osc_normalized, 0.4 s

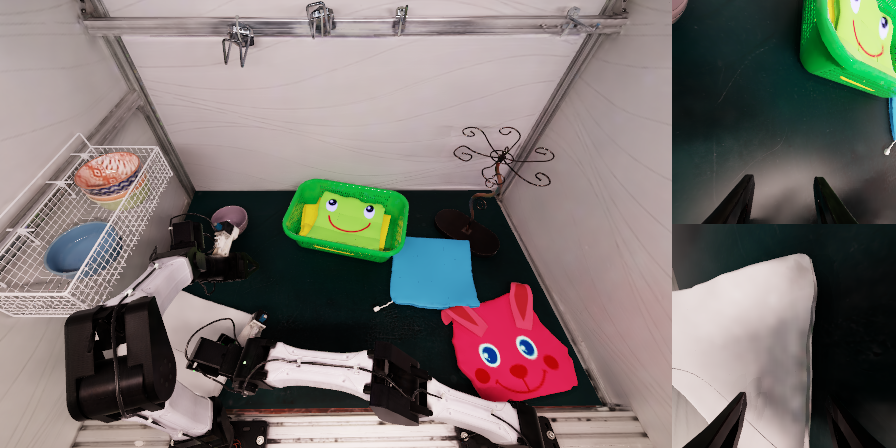R 171 311 33, 40 44 -80, -28 -78 -56, 68. L 372 291 105, 47 -47 -75, -17 -88 45, 46. Camera -58 60 793, 64 -1 -77, -1 -100 0

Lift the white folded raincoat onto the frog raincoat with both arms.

[0.021, 0.023, -0.027, -0.009, -0.001, -0.028, 0.86, 0.000, 0.000, 0.000, 0.000, 0.000, 0.000, 0.01]
